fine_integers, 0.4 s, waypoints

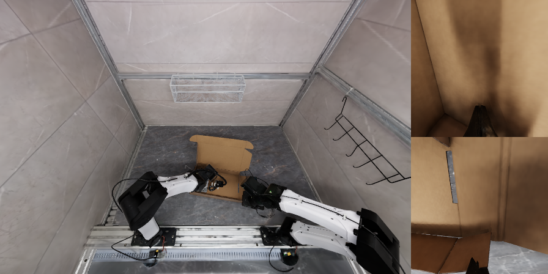R 145 -154 37, 16 16 -98, -19 -96 -19, 0. L 269 77 15, 42 -5 -91, -90 12 -42, 0. Camera -51 66 801, 65 -1 -76, 0 -100 0
14512,-15390,3728,-29449,3116,-2116,0,26893,7711,1504,-18557,21183,-4681,0

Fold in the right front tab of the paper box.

17464,-14508,3608,-29367,2794,-2188,0,25183,8499,-657,-18646,21889,-3767,0
